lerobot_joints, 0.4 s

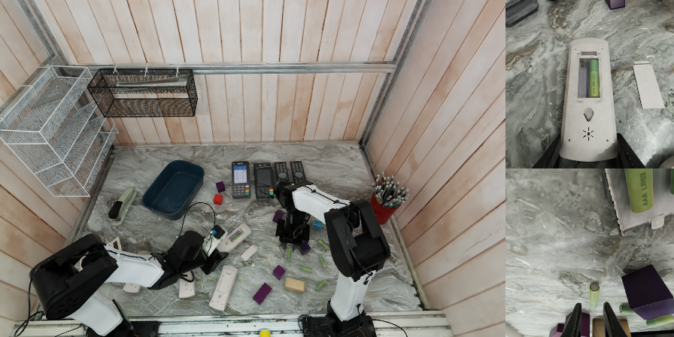R joints 21 103 65 -63 -7 33, 239 -189 34, -22 6 -97, -23 -97 -1, 21. L joints -47 92 23 30 1 0, 243 41 16, 51 -58 -64, -75 -66 0, 48. Camera -138 -68 891, 64 -1 -77, -2 -100 -1
{"right_j1.pos": 21.0, "right_j2.pos": 102.6, "right_j3.pos": 65.1, "right_j4.pos": -62.7, "right_j5.pos": -7.4, "right_j6.pos": 33.4, "right_grip.pos": 23, "left_j1.pos": -46.6, "left_j2.pos": 92.0, "left_j3.pos": 22.8, "left_j4.pos": 29.7, "left_j5.pos": 0.9, "left_j6.pos": 0.4, "left_grip.pos": 52}

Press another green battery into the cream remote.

{"right_j1.pos": 20.7, "right_j2.pos": 104.6, "right_j3.pos": 62.5, "right_j4.pos": -59.4, "right_j5.pos": -7.9, "right_j6.pos": 32.9, "right_grip.pos": 24, "left_j1.pos": -46.6, "left_j2.pos": 92.0, "left_j3.pos": 22.8, "left_j4.pos": 29.7, "left_j5.pos": 0.9, "left_j6.pos": 0.4, "left_grip.pos": 44}
